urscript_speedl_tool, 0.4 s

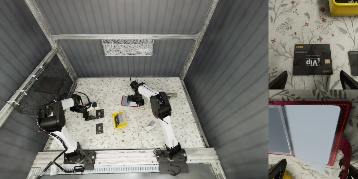R -6 862 525, -22 97 -2, 97 22 -8, 95. L -333 852 436, 63 77 13, 22 -2 -97, 94. Camera 886, 0 78 63, 100 1 0

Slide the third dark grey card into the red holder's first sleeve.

speedl(in_tool([-0.001, -0.017, -0.001, 0.07, 0.00, 0.01]), a=5) # right
rq_move(1) # right
speedl(in_tool([-0.008, 0.000, 0.009, 0.00, 0.00, 0.00]), a=5) # left
rq_move(0) # left
